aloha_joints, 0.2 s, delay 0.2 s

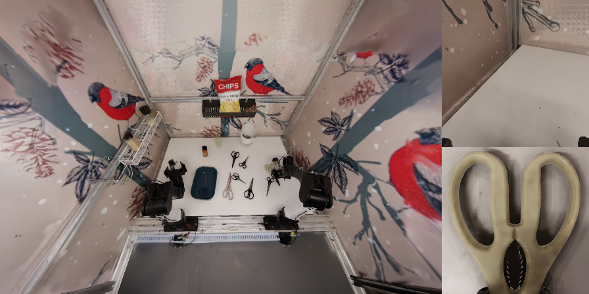R joints -13 92 45 -21 -9 -23, 324 -356 16, 37 8 -92, 18 -98 -1, 33. L joints 7 88 13 63 -19 -4, 354 396 117, 88 43 -20, 43 -90 -3, 86. Camera -120 59 894, 64 0 -77, -1 -100 -1
[0.121, 1.533, 0.232, 1.094, -0.327, -0.062, 1.00, -0.231, 1.612, 0.777, -0.367, -0.163, -0.400, 0.38]

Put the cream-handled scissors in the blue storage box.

[0.121, 1.533, 0.232, 1.094, -0.327, -0.062, 1.00, -0.237, 1.474, 0.899, -0.621, -0.171, -0.413, 0.00]
